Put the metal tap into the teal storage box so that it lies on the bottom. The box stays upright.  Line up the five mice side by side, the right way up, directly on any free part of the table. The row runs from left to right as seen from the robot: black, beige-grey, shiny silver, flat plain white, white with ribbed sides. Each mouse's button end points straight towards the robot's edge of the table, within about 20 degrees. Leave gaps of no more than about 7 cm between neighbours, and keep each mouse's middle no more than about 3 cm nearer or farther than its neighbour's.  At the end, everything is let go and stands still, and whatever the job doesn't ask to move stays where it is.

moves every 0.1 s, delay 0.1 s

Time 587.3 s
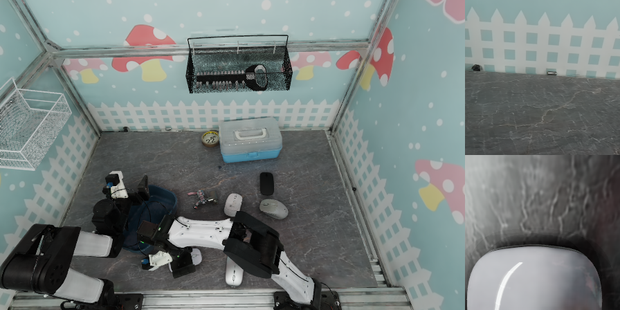C552 R455721311500600502469498595083 L406687374504506600600492497093

R506504498
R505503498
R503501499
hold
hold
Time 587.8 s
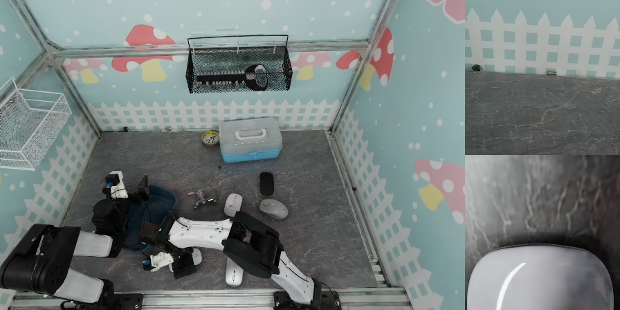C552 R456722311502600501469499595083 L406687374504506600600492497093

R501500500500501500460
R501500500500501500460
R502500499499501500460
R502500499499500500460
R502500499499500500460
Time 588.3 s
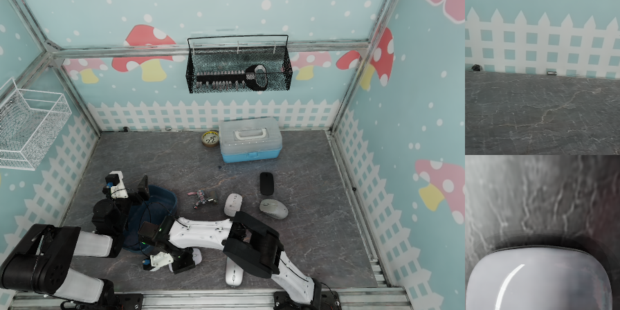C552 R456722311501600502469499595055 L406687374504506600600492497093

R502500499499500500460
R502500498
R502500498
R501500498
hold
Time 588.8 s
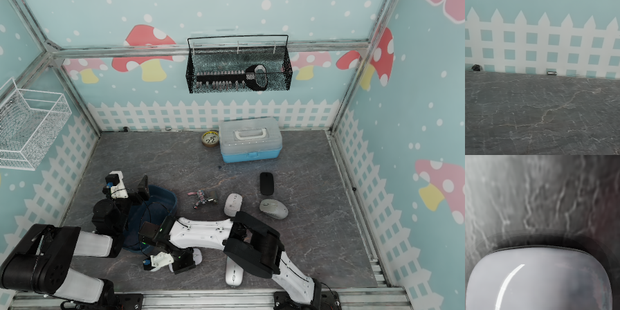C552 R456722311501600502469499595055 L406687374504506600600492497093

hold
R501483499499500499505
R501466499
R522455498500518500500
R539449500502536502500
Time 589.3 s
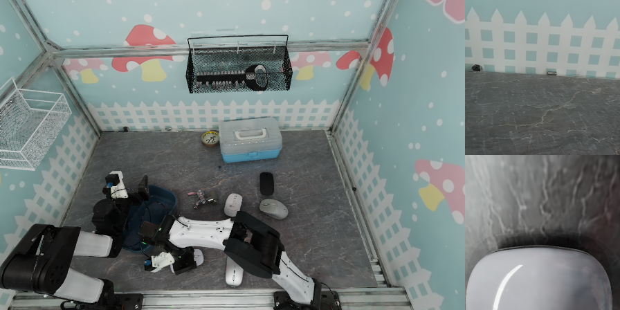C552 R458719309504600499471502596055 L406687374504506600600492497093

R561457499503553502500
R570467501504564502500
R571481502504570502500
R568488502504572502500
R564489503506573503500
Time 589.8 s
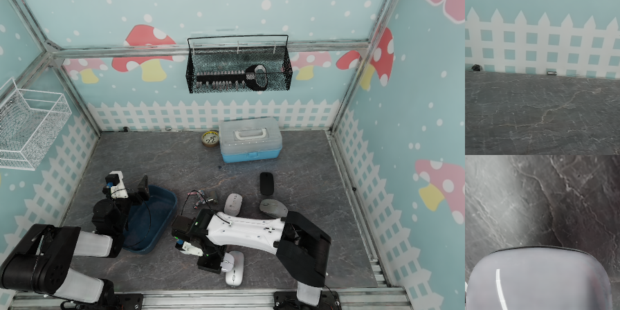C552 R490709306508600496542500591055 L406687374504506600600492497093

R562488504507574504500
R562493505507573504500
R564498505506573502500
R550515505505558501500
R534527504504543500500
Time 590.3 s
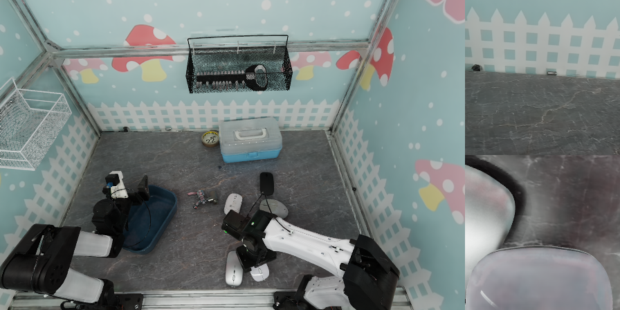C552 R519709306504600496597498523055 L406687374504506600600492497093

R513529507505524500500
R499524512506513502500
R489516518508506504500
R489515518508504504500
R491509516507502503500
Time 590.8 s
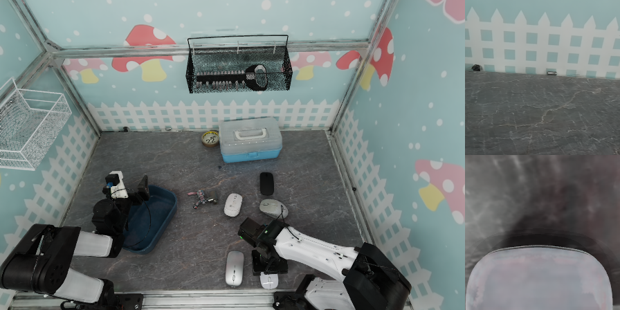C552 R524721303505600493600495504055 L406687374504506600600492497093

R492503515507502503500
R492499515507502502500
R493499514507502502500
R493499514506501502500
R494499514506501502500
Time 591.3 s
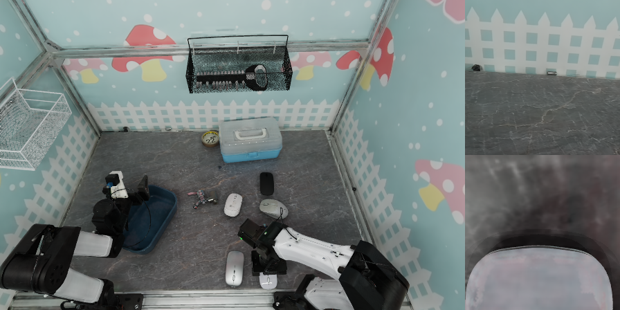C552 R524722304504600494600496503055 L406687374504506600600492497093

R495499512506501501500
R499498508504500500500
R500498505
R501498502
R500498501
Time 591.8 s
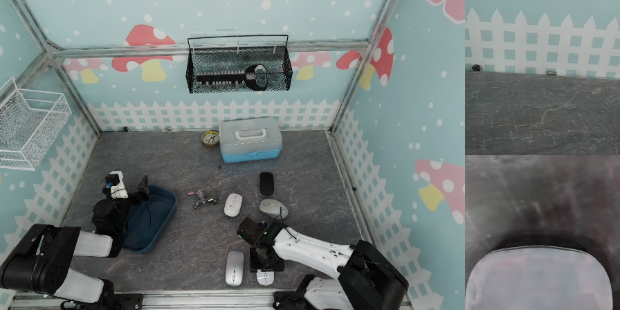C552 R522722307502600499600498502055 L406687374504506600600492497093

R500498500
R500498500
R500498500
R500498500
R499498500
hold
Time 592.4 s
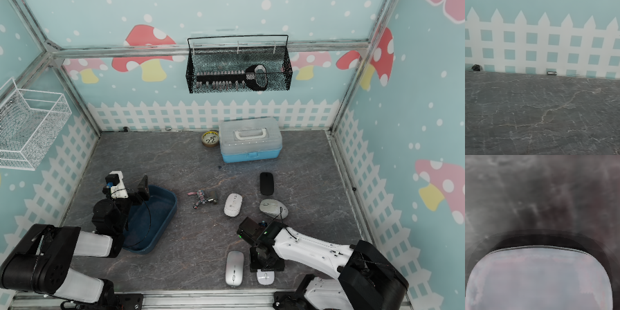C552 R522722307502600499600498502055 L406687374504506600600492497093

hold
hold
hold
R500500500500500500514
R500499500500500500514
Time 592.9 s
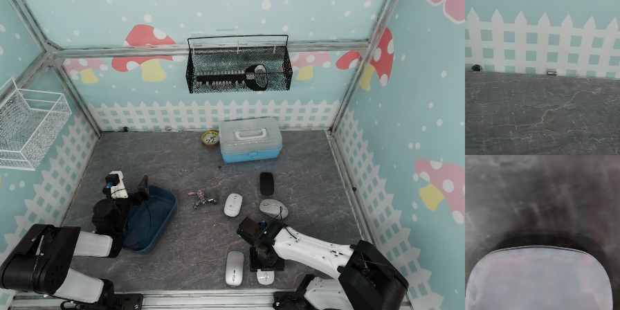C552 R522722307502600499600498502057 L406687374504506600600492497093

R500482500500500500510
R500466500
R502450514
R508444525500501499500
R515461544500501497515
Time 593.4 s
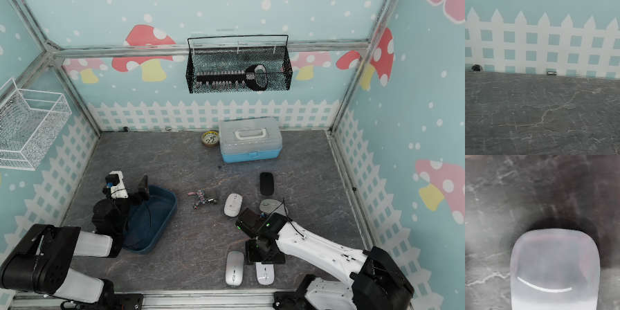C552 R520709312499600502600501501068 L406687374504506600600492497093

R518479556499499495515
R518499566499497494508
R514506573501496496500
R510507579504495498500
R508507583506496500500
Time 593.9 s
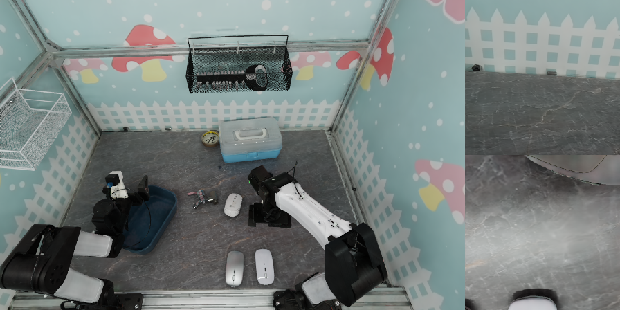C552 R526702341502600502600498494083 L406687374504506600600492497093

R508507585507497500500
R508507585506497500500
R507507579506498499500
R507508572505498499500
R506508553503498499500
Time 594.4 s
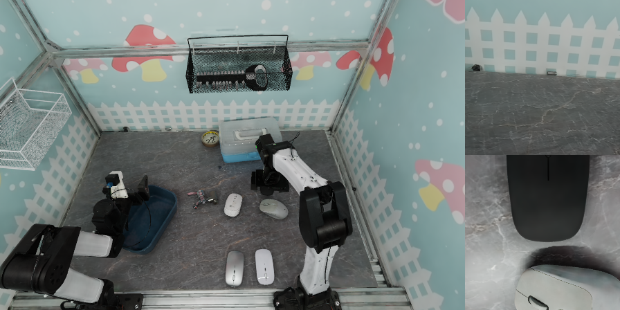C552 R529703375502599510600499493083 L406687374504506600600492497093

R505508539
R503508519
R502508507
R501508500
R501508499
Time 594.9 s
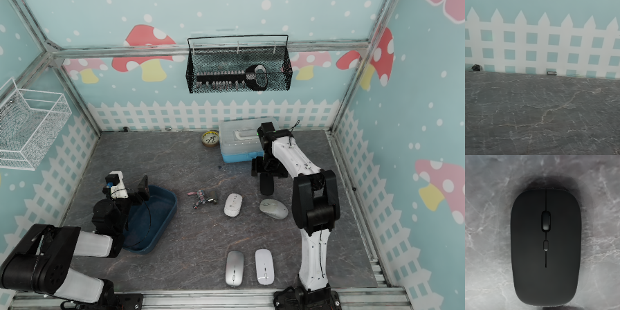C552 R530703384502599512600499494083 L406687374504506600600492497093

R500508501
R500508502
R500507502
R500505502
R500501502
